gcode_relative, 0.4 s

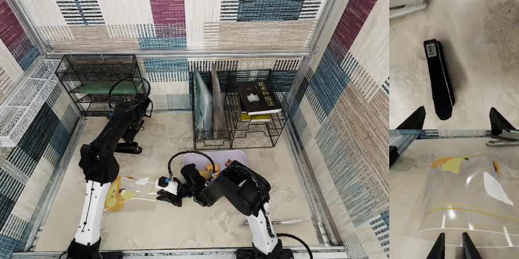R 234 85 44, -1 92 -39, 100 -1 -4, 21. L 510 240 117, 22 39 -90, 94 -34 8, 71. Camera -123 -68 909, 63 0 -77, -2 -100 -2

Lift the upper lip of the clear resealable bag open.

T1 G91 G1 X2.0 Y30.4 Z33.6 A0.0 B0.0 C0.0 S20.4
T2 G91 G1 X-5.9 Y10.3 Z-18.5 A-3.5 B0.6 C7.2 S71.7
